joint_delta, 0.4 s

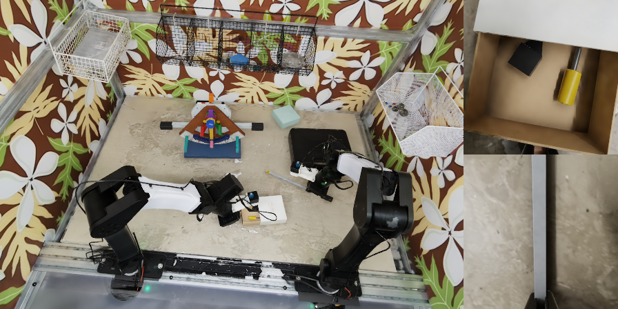R joints -3 100 58 -42 -13 -69, 313 -277 14, 10 22 -97, 92 -39 0, 8. L joints -56 96 46 -10 7 13, 188 -13 18, 16 -47 -87, -95 -31 -1, 11. Camera -158 2 876, 57 2 -82, 8 -100 3

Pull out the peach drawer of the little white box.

R500502506495502500495 L500500500500500500498
